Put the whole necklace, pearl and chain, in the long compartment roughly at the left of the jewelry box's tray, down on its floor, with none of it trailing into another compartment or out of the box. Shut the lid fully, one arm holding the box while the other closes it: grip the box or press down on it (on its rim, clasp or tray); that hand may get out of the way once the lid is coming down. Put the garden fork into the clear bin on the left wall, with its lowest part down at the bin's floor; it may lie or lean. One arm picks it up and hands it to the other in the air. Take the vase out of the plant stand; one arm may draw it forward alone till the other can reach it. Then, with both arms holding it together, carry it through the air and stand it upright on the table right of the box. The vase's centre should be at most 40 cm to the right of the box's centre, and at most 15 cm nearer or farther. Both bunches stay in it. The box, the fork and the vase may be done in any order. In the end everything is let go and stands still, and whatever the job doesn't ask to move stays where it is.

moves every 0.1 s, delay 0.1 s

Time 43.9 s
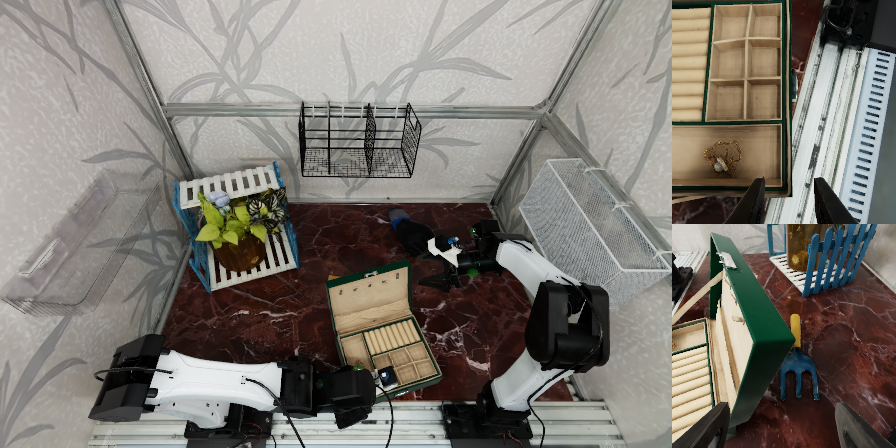C549 R556679362411545512513501599075 L518694289554582516527500404036

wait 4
R495501499 L502506501
R490502498 L506510502
R481503497 L511517503500499501500
R476501498 L515523505
R474501500 L513524505
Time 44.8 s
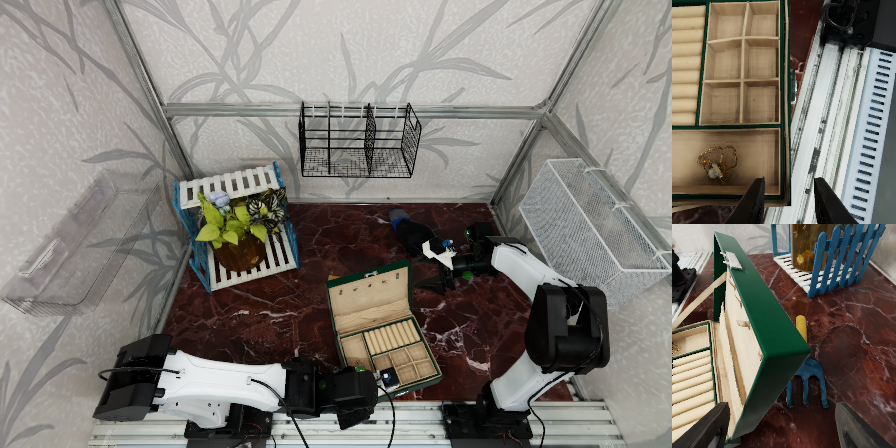C549 R552681360411545509512503599075 L520697289554583515527500404036

R474501502 L511522505
R475501505502502500500 L509518503
R475501505502503500500 L508516503
R483497504503503500500 L506511503500499499495
R491492502503503500500 L505507503500499499495
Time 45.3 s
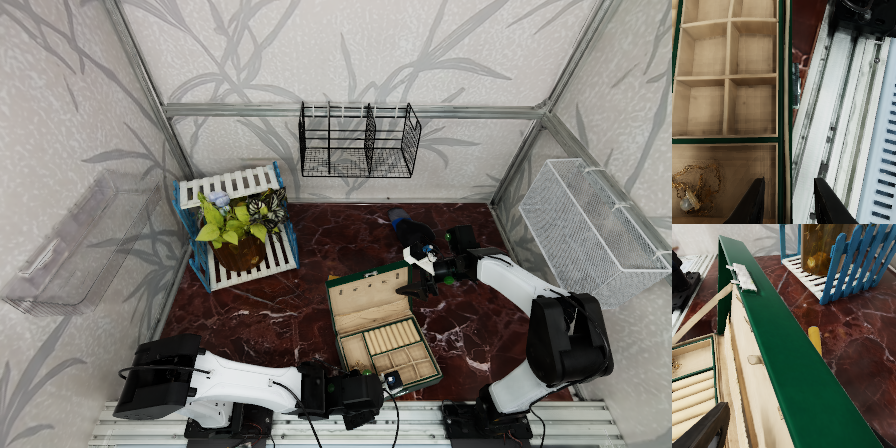C549 R540682357411545507510504599075 L522705290553583516527501404035

R498490505503503500500 L504503503500499499494
R500493506503503500500 L502503503500499500494
R500496505503502500500 L500505502500499501494
R500498505 L499505502500499502494
R500498505 L499505502500499502494
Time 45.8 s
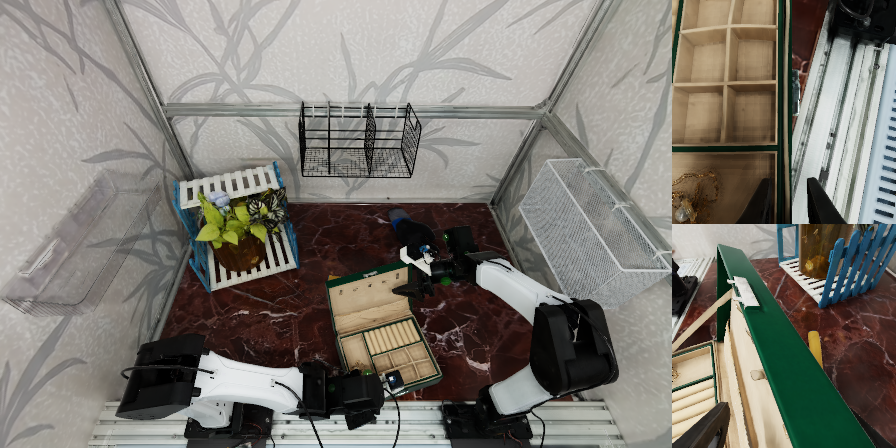C549 R539681357411544509512504599075 L524706290555582516528500404025

R501497505 L499503502500499501494
R501498503 L500501501500499501494
R500498502 L500500500500500500494
R500498502 L500500500500500500494
L500499500500500500494
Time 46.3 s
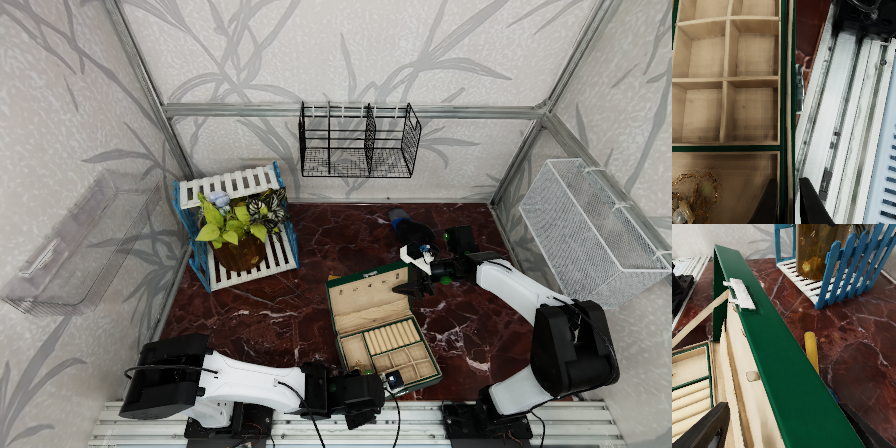C549 R539680358411544511513501599075 L523707291554583516528501404014

L500499499500500500495
L500499499500500500495
L500499500500500500495
L500499500500500500495
R502495494499501498500 L500499500500500500507
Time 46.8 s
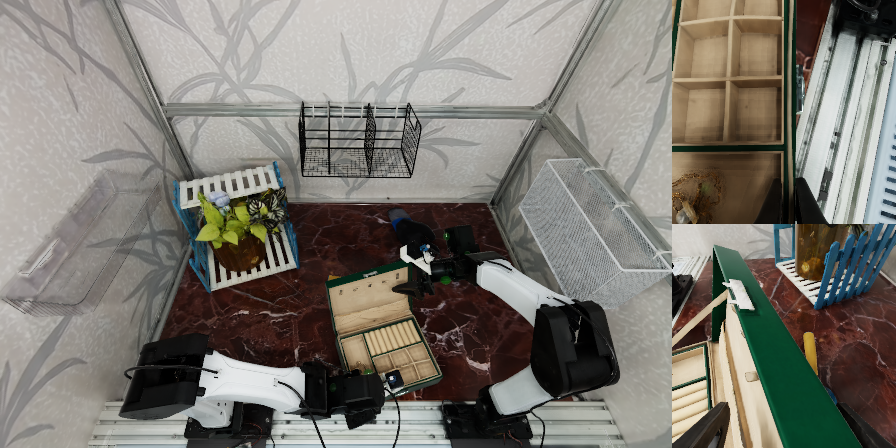C549 R539680358411544511513501599075 L523707291554583516528501404010

R504489488499502497500
R507482475499504495500
R508479465498505494500
R510483457495506493500
R510488455493506493500
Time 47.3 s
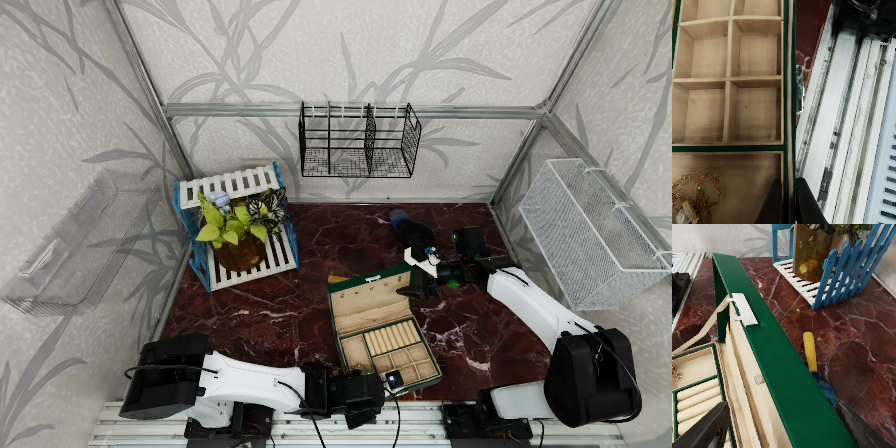C549 R541673352414548517517496598075 L523707291554583516528501404010

R511497456491507492500
R510502457491507492500
R510505458491507492500
R511508458490507492500
R511511460490507492500
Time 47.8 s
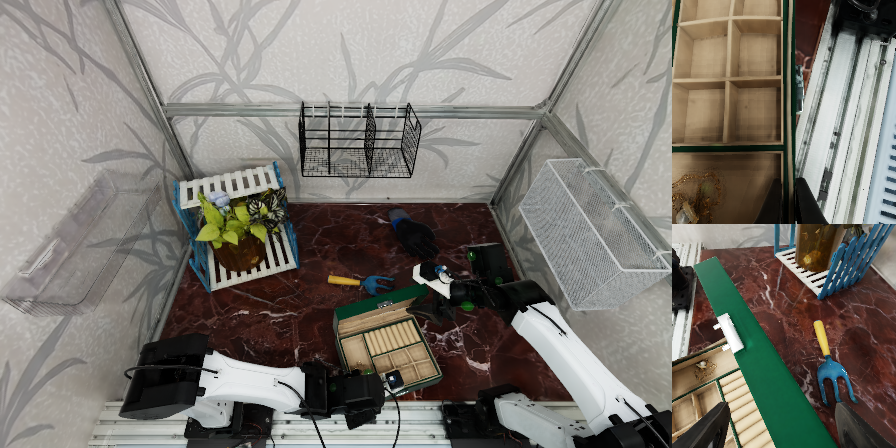C549 R544668336420555524525495597075 L523707291554583516528501404010

R511514463490507492500
R509516470490506492500
R508516476491505492500
R507516483491504493500 L500499500500500500515
R506515487492504494500 L500499500500500500515
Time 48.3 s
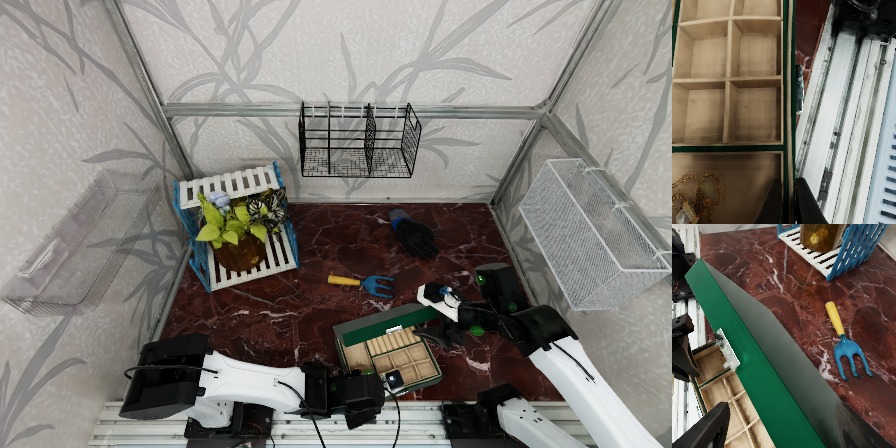C549 R547669324426562527531496595075 L523707291553583516528501404012

R505513489493504495500 L499490499501500500512
R505513490494503496500 L499481499
R505513489494503496500 L484474495
R505513488494503495500 L469471490
R506516484494504493495 L450477485
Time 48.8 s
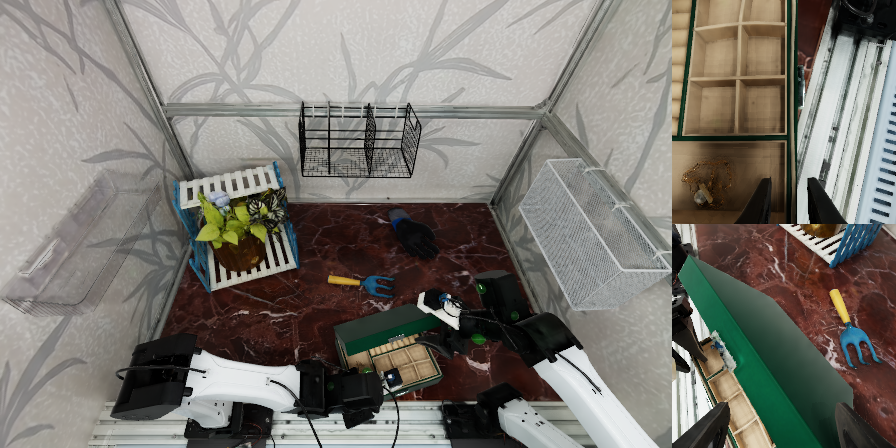C549 R548671321429565527534498594075 L521701290554583517528501404026

R508518481494505492495 L436488484501500503500
R510525476493506490494 L438489494506500508500
R512530474492508488500 L447482505510499511500
R513536474491510486495 L463467520517500514507
R515538477491513485500 L475452530521501514507
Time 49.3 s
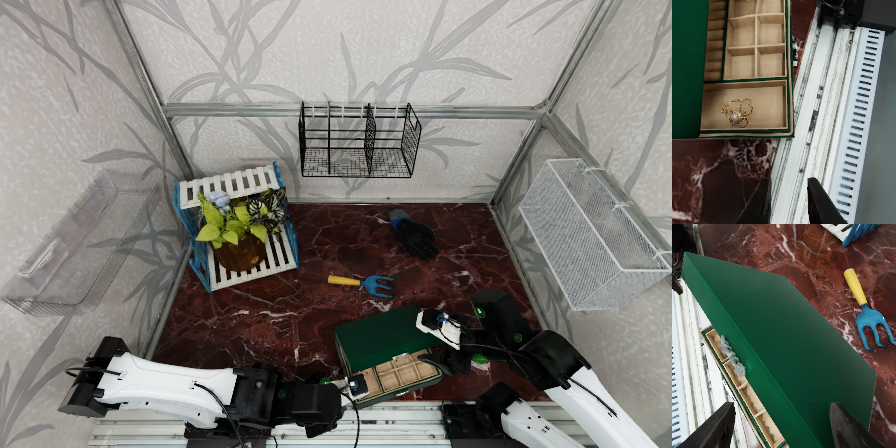C549 R549676311435571526535498594067 L503689287555581520527505404028

R515541484491515484500 L482442536525503514507
R516542489492516484500 L482443539527504516500
R514539495493517485495 L480446541528505519506
R512535498495516487495 L480447541529505520500
R509528502496514490500 L481449544531506521506
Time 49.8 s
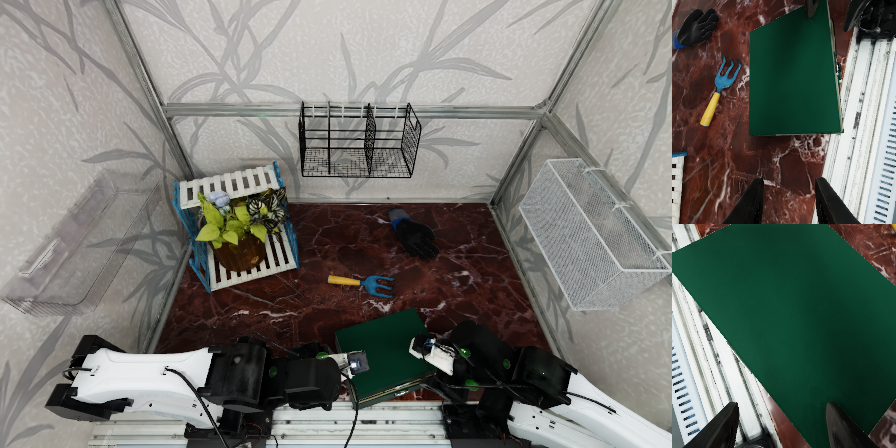C549 R552691302450584522542501591061 L499662299548577541524533409038

R507524504497512492500 L482451546533507522500
R504515506499509495500 L482456552536507523508
R501507506501505497500 L483457555539507523506
R498492507502503499500 L485460558542508524508
R498481507 L490457560544509523506
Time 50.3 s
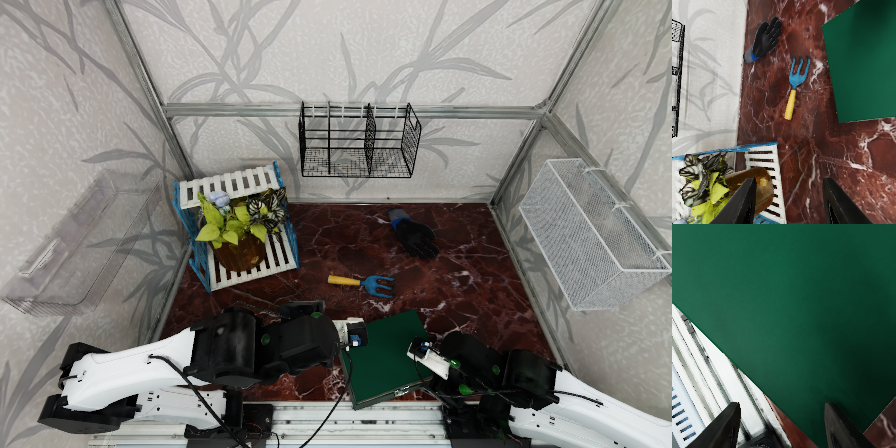C549 R554697301458588522550502586060 L493644317536565567507570429049

R491475521502498500500 L494461552539509518506
R485472535502496502500 L499467542533508516500
R478484550502491503500 L506477525523507510500
R468491556503484505500 L510484514514505506500
R460493560505480508495 L509490507508504502500
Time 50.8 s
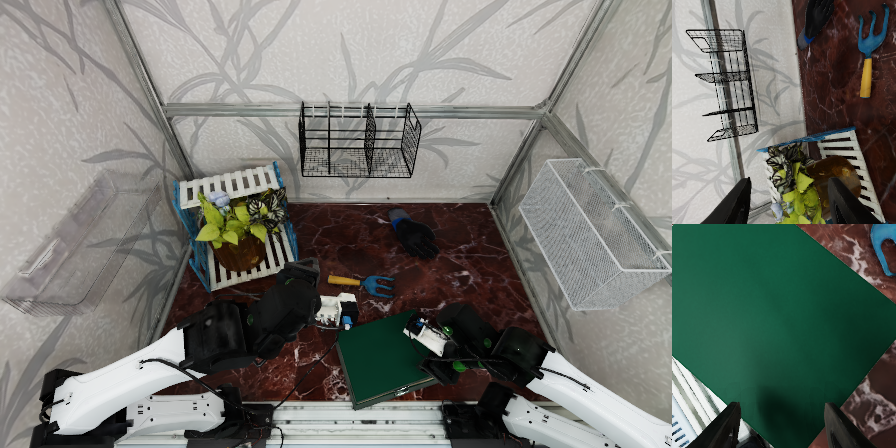C549 R552692312461589523554502584060 L489634333531542585487591460055

R456490564507479511495 L506493505505502500500
R455488567509479513495 L505496504504501499500
R456486568509480513500 L505497503503501499500
R458491567509481512500 L503498503
R460495566507482511500 L502499502
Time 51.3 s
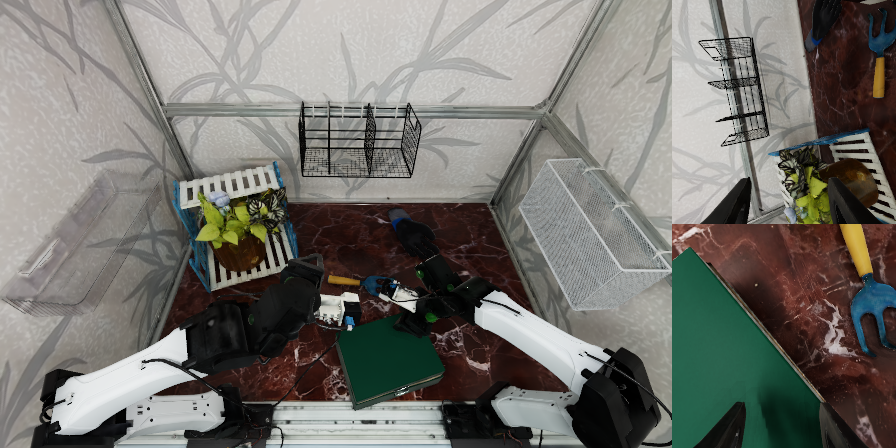C549 R540693337453587515538505592053 L491632334533538586484592465055

R463503563506483511500
R464508562506483510500
R466516559505484510495
R467521557505484509495
R473521546504487508500
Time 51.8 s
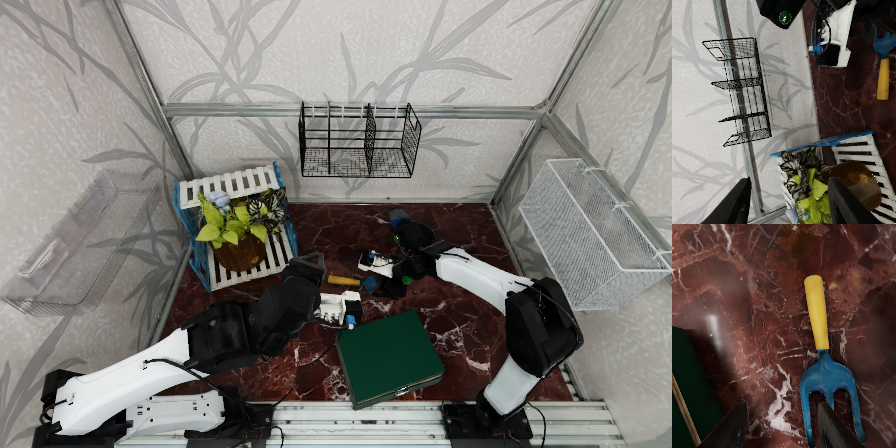C549 R527698362444582510522503597050 L491632335533537587485593466055

R479518535503489507500
R487509519502492506500
R492502511502494505500
R496501505501496504500
R497501504500497503500
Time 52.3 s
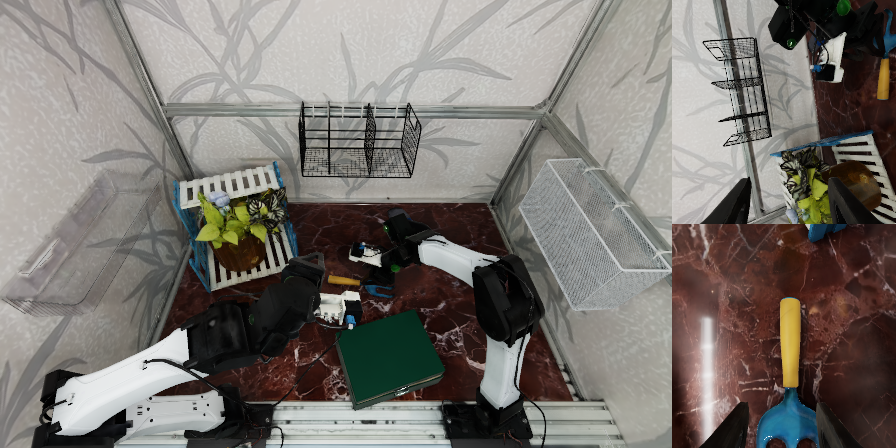C549 R521703372439579507513501599049 L491632335533537587485593466055

R498502504500498503500
R498502504500498502500
R498503503
R499503501
R499502499
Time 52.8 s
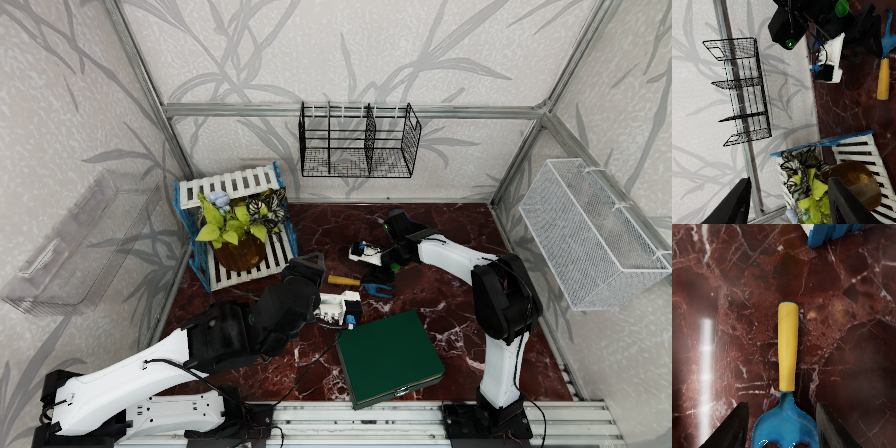C549 R521703373438578507512501599049 L491632335533537587485593466055

hold
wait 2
R498507501
R495513502499501499500
R490523504499502499494
R486530504499503498494
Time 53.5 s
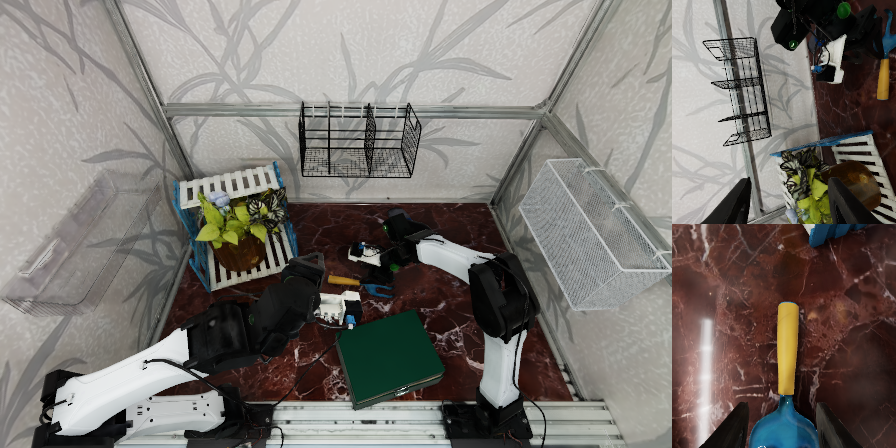C549 R520705374437578506511501599047 L491632335533537587485593466055

R486529504500503499495
R486527503501503498500
R490524502501503498500
R492524501500503497500
R497519499500503497491
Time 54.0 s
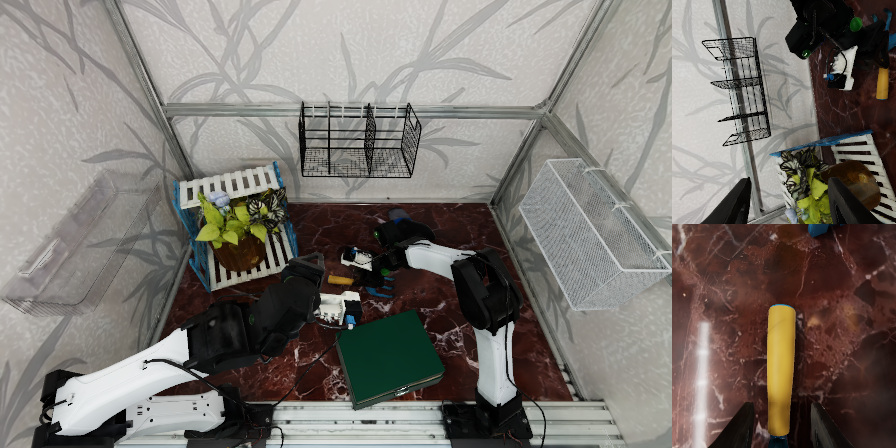C549 R515714376436577506512501599041 L491632334533537587485593466055

R499515498499502497491
R501509498500502497485
R502508497499502497489
R502508497499502497484
R502507497499502497489
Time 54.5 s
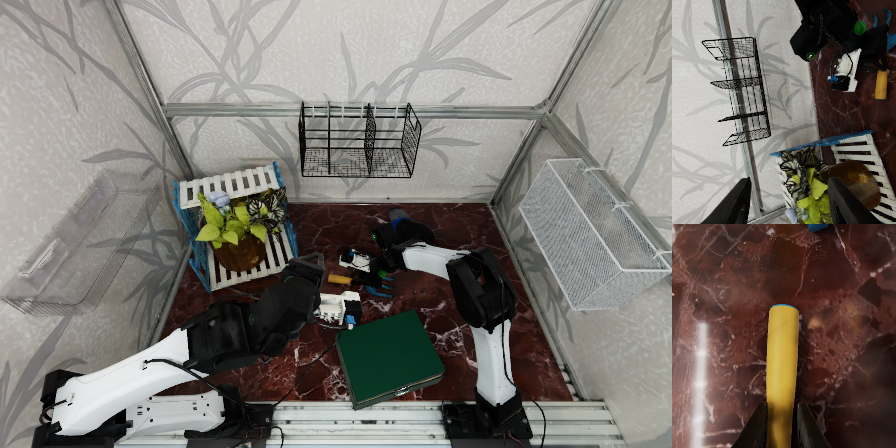C549 R514716377436577507512501599020 L491632334533537587485593466055

R502507497499502497482
R502507496499502497483
R503507496499501497483
R504507495498501497490
R504507495498500497490
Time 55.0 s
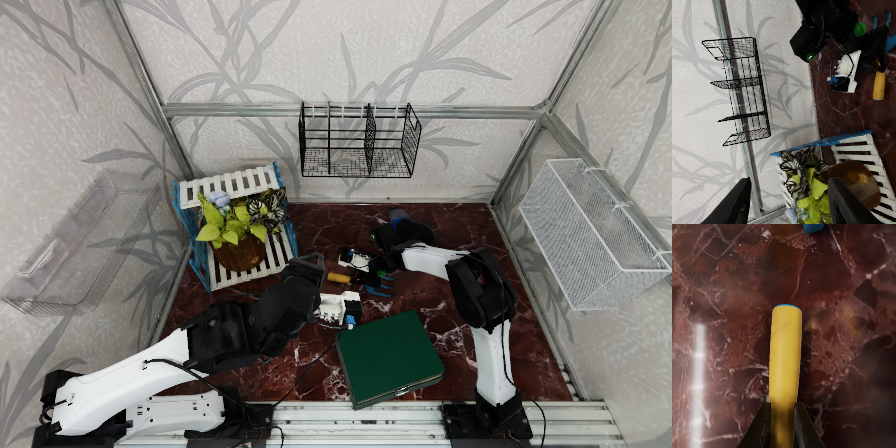C549 R513716377436577509513500599018 L491632334533537587485593466055

R506500494498500497490
R507493494498500497490
R509479493499499498490
R510464492
R508445490504495502490
R503426492510490507490
R497409494516486513490
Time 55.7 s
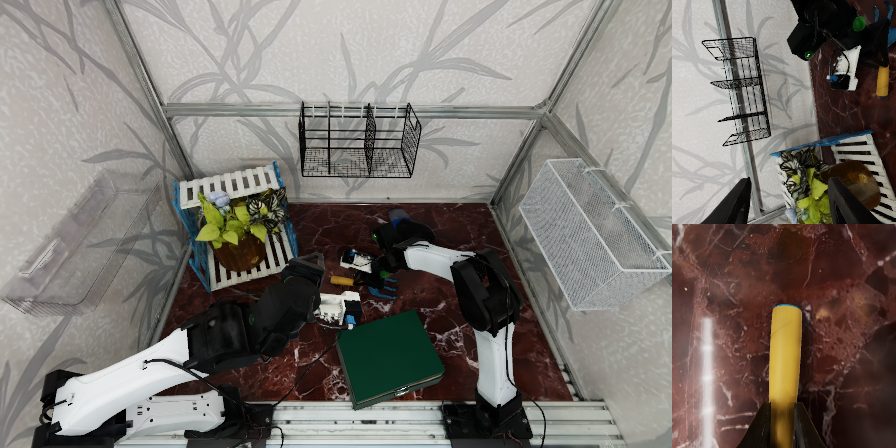C549 R516713373440580505513503599018 L491632334533537587485593466055

R492401493518482516490
R490398492519481518490
R491398491519480519490
R492399488518480519490 L502502506
R493399487518479519490 L504504511
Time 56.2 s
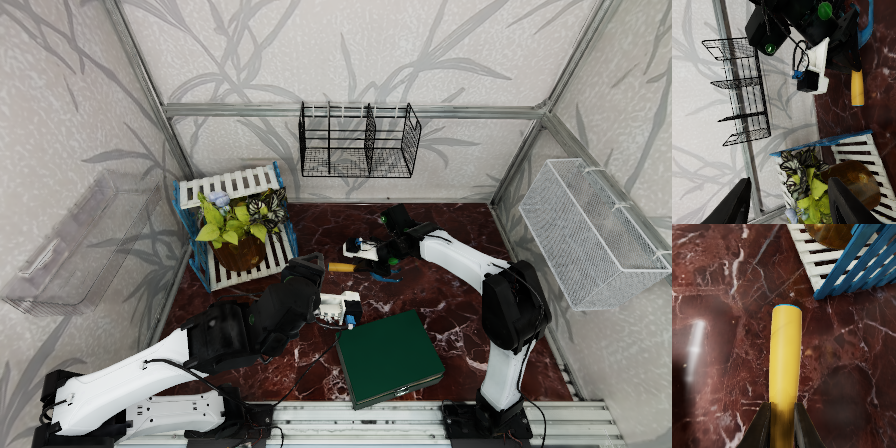C549 R514687371430571507496486599018 L491632335533537587485593466055

R494398485518479519490 L508508521
R495398482518479519490 L514509527
R497411481516482517490 L519510531
R499423480514484515490 L522508532501504498500
R502444482509488512490 L519502521502504497500
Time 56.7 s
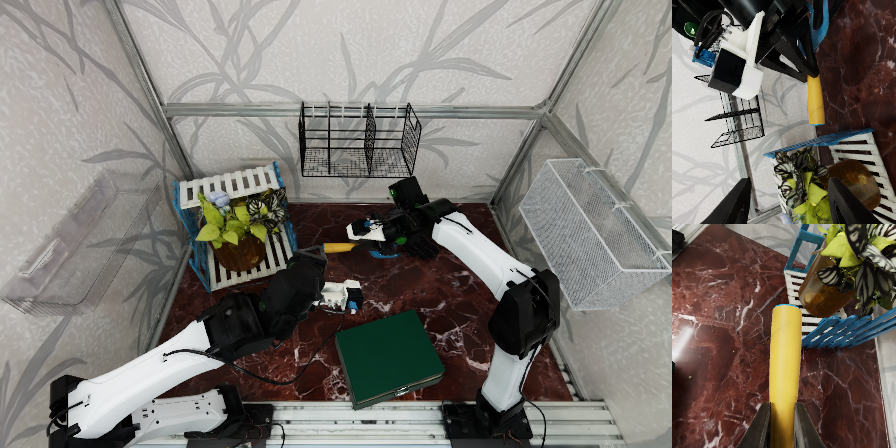C549 R511660370420559504480467592018 L492638343528540587484592463055

R503457486507492510490 L515496511503504497500
R503464489505494508490 L511492503503504497500
R503466491505496508490 L508493502502503498500
R503465492506496508490 L507495502502503499500
R502465494506496508490 L506495501502503499500
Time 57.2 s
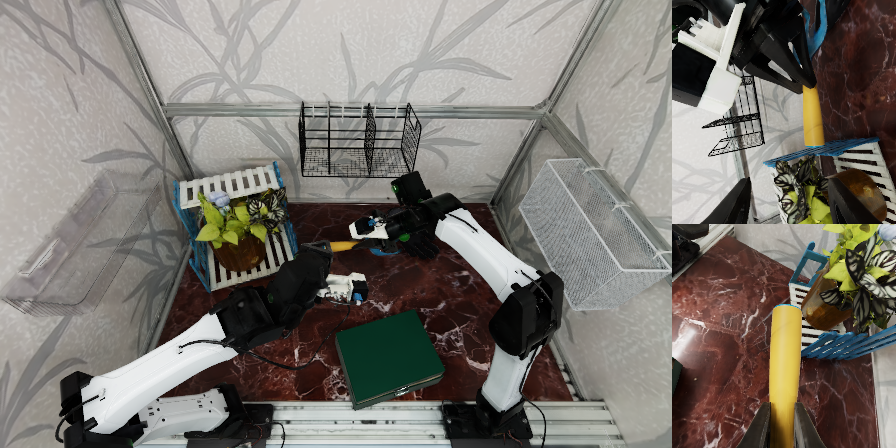C549 R511656367418557500476465590018 L495639347531539587485592464055

R502467494506497508490 L505496501
R501475495505498506490 L504498501
R500487496502498503490 L502499501
R499498500
R499506503
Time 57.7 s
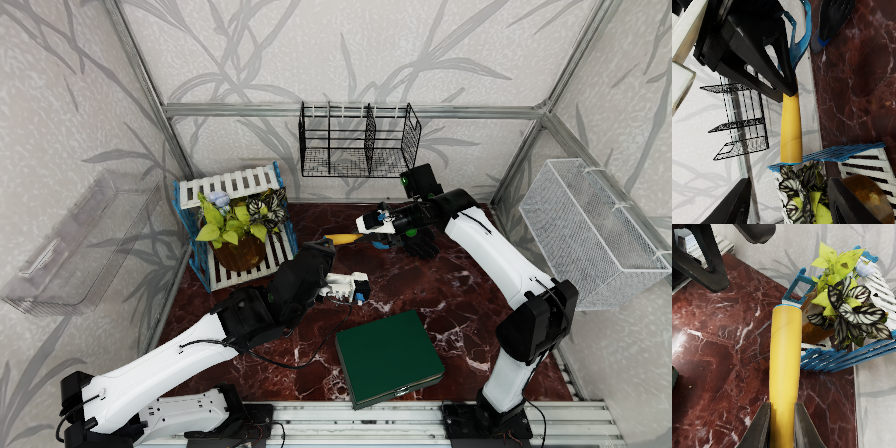C549 R512646365414551501476457587018 L496637347533537587485593466055

R499510503
R499510503498501499490
R500510503498501499490
R500510503
R499509503
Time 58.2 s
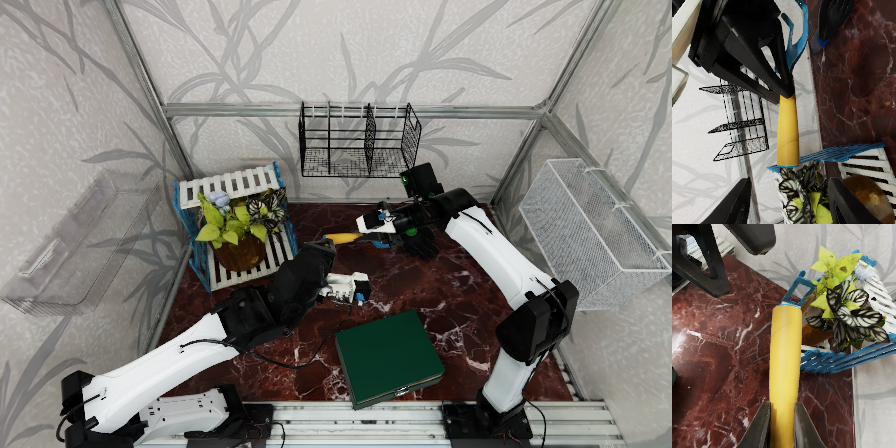C549 R512646365414551501475457587018 L496637347533537587485593466055

R499506503
R499504503
R499502502
hold
hold
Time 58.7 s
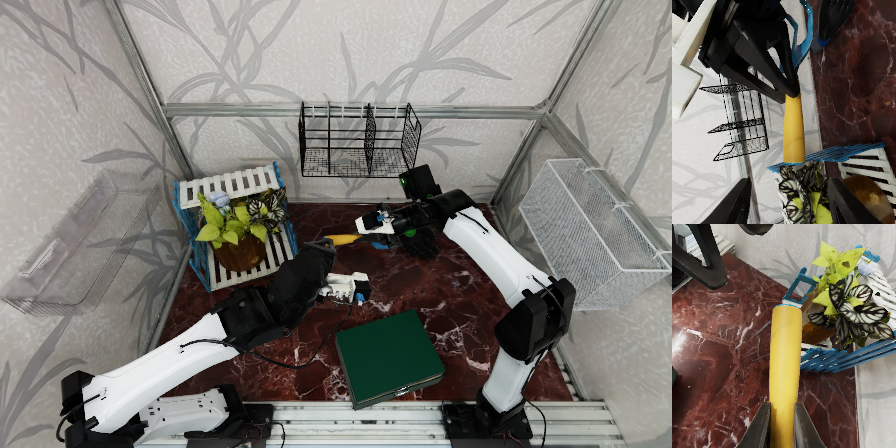C549 R511648366414551500475458587018 L496637347533537587485593466055

hold
hold
L501503506
L502506512
L505511521
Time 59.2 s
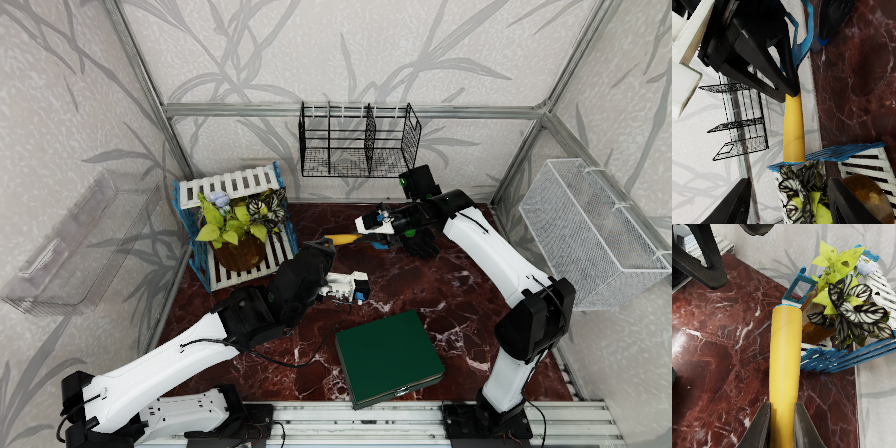C549 R511648366414551501476458587018 L496638348532537587485593466055

L508513524500502501500
L509513519500503501500
L511510516500504500500
L511507513501504500500
L509506513501503500500
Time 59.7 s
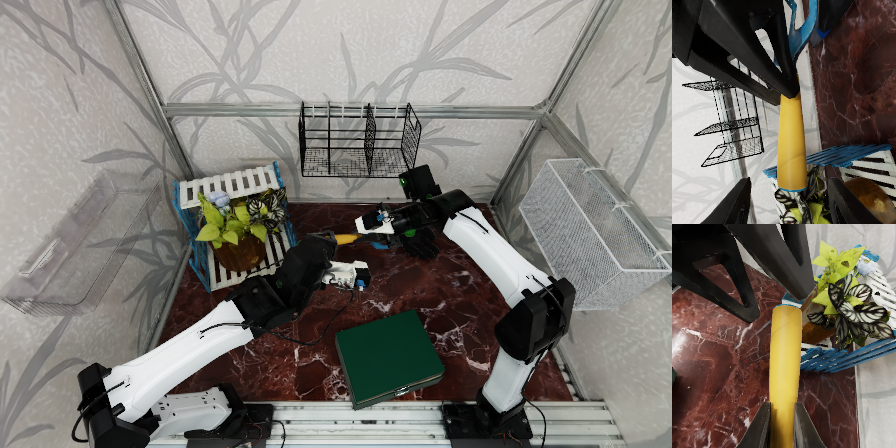C549 R511648366414551501476458587018 L497642357530539587485592464055

L508506510
L507505508501502500493
L507504507501502499493
L506505508501502499495
L506506508
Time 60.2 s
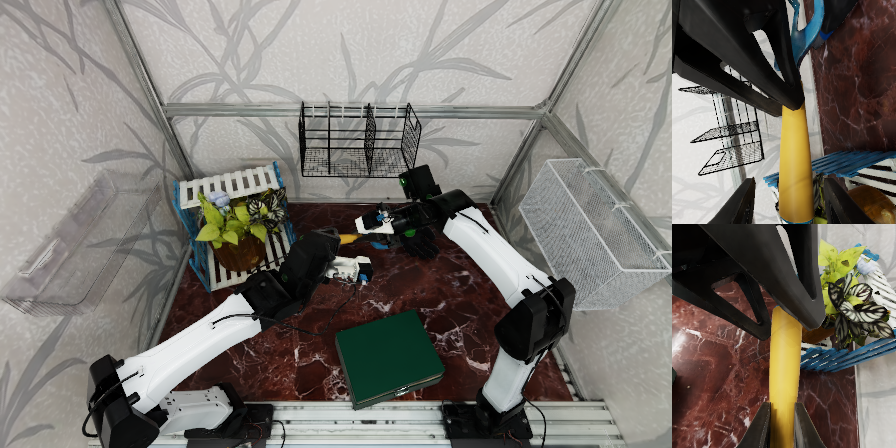C549 R511648366414551501476458587018 L499643361531538587485592465049

L506506507
L505505504500502501483
L504505502500502501483
L503503501500502500478
L503502500500501500487
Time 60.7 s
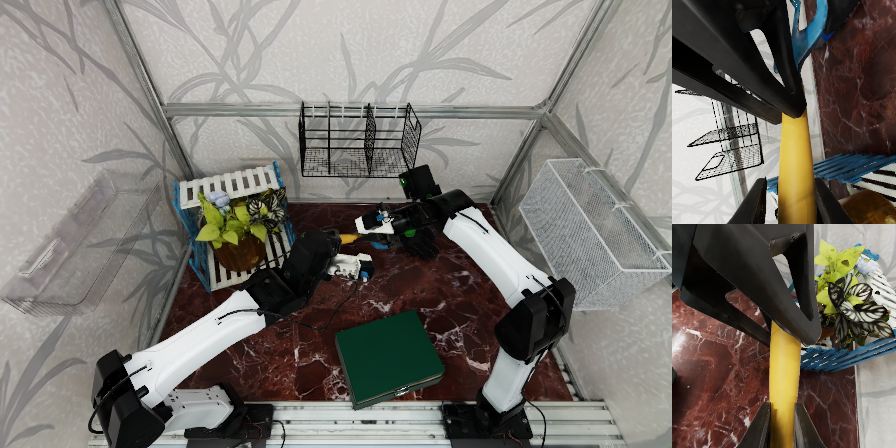C549 R511648366414551501476458587018 L500645363532539587484592465030

L503500500501501500474
R501500498 L503499500501501499477
R501500498 L503499500501501499478
R501500498 L503499500501501499478
R501500498 L503499500
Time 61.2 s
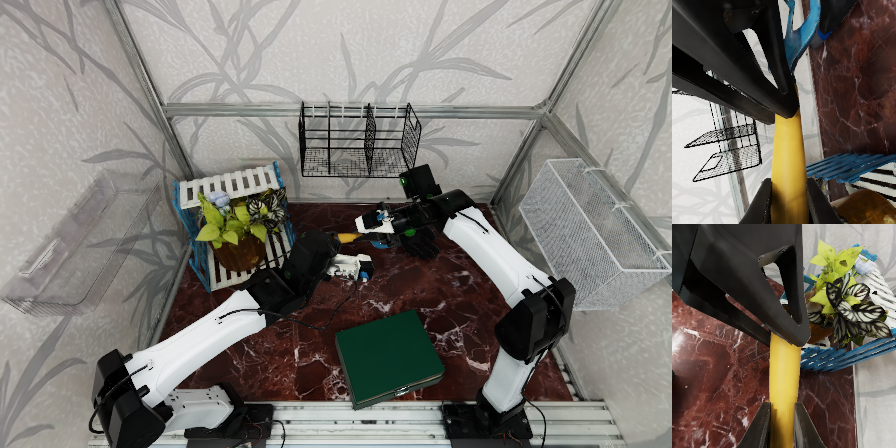C549 R511648366414551501476457587018 L499645363532539586484592464023

R501500498 L502499500
R501500498 L502499500
L502498500
L501498500
L500498500
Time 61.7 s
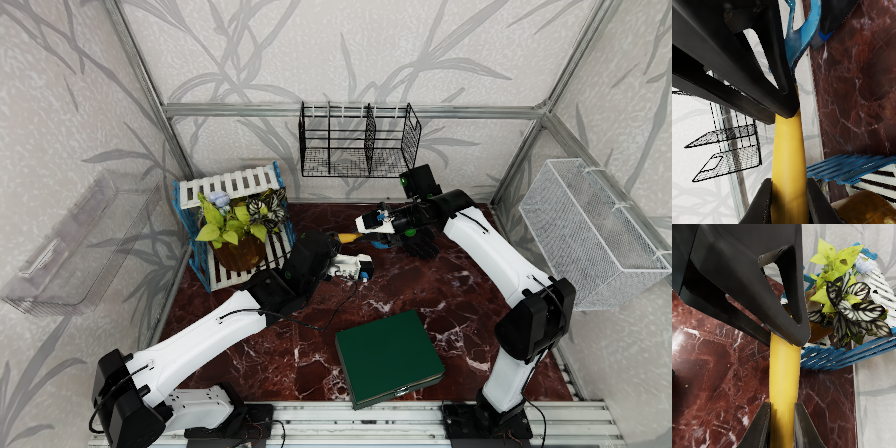C549 R512648366414551502476458587018 L500646363532539586484592464023

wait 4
L500498500
L500498500
L500498500
L500498500
R500499499500500500514 L500498500
R500499500500500500514
R500499500500500500512 L500498500
R499497502
R498497502 L498501500
R498497502
R502495502502500501519
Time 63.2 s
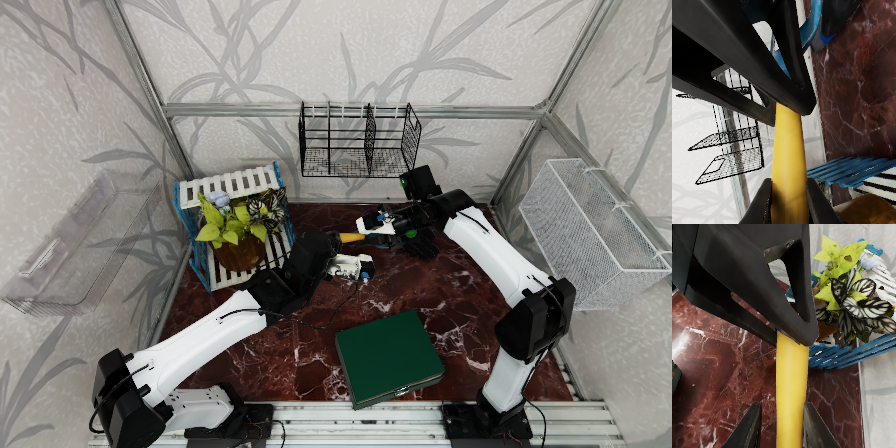C549 R512649366415552500476460588030 L500645363533538586484593466023

R505493502502500501519
R518486502502500501513 L491498496
R529478501 L484496492
R536473501 L470492486
R535475497 L457492482499498500490
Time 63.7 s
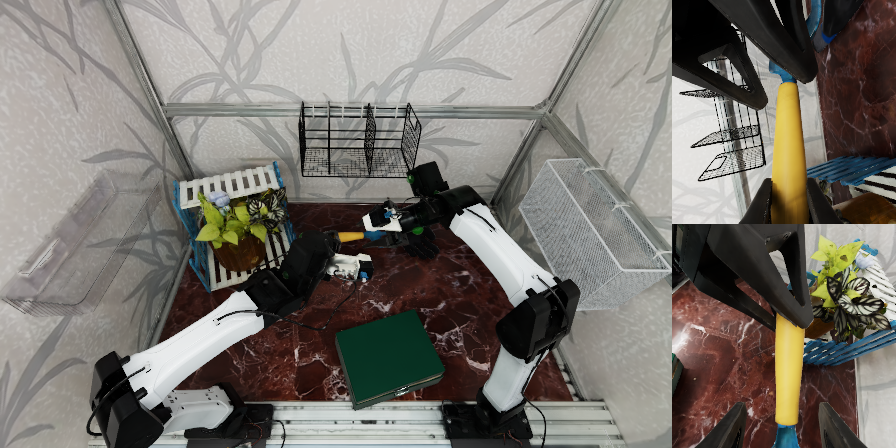C549 R517645367415552502477458588052 L499643363533537587485593466023

R523485493 L447493481497495499490
R513493492497497500500 L445495482496493498490
R507498493493499499500 L441497484494489496490
R505499496490502499500 L439500485492486493490
R505502500484507498489 L437500485490484490490
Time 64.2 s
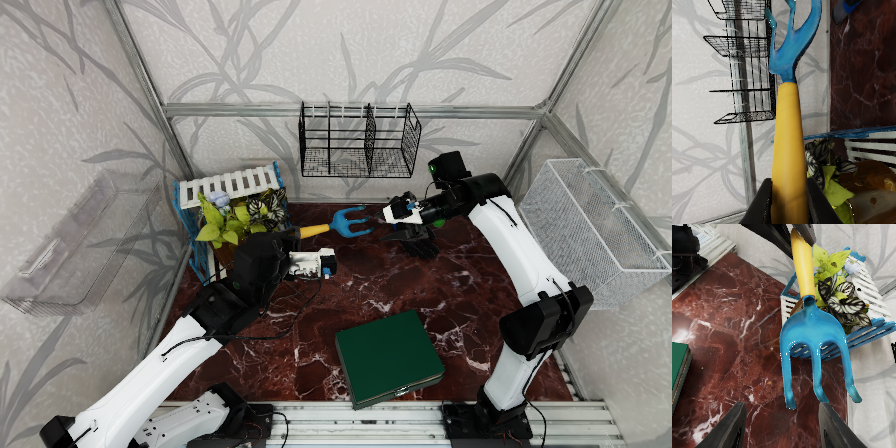C549 R525638365414552502476457587052 L476634358526531592497595469023

R505506502479510496489 L436498485490483488490
R504507504475512495487 L437492484491482487490
R505508505474513494493 L439487483493483485490
R505510504479511495500 L441486482494484485490
R505512504485508495500 L442488483493485484490
